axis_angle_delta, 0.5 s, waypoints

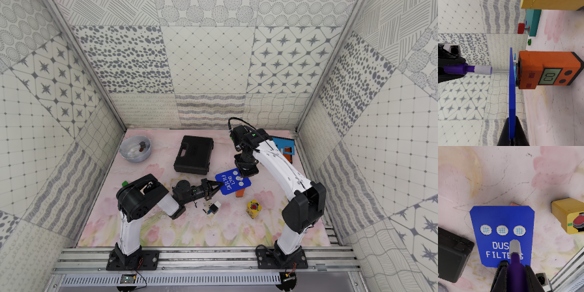R 291 -152 197, 6 4 -100, -94 -33 -7, 20. L 285 -57 106, 37 -93 -3, -3 1 -100, 3. Camera -106 -40 878, 63 -1 -78, -1 -100 1

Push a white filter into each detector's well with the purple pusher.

right position: -0.1 0.3 -1.4; rotation: 0.24 0.70 0.68 0.2; gripper: 0.6
left position: 0.2 0.4 0.6; rotation: -0.23 -0.52 0.82 1.8; gripper: 0.0
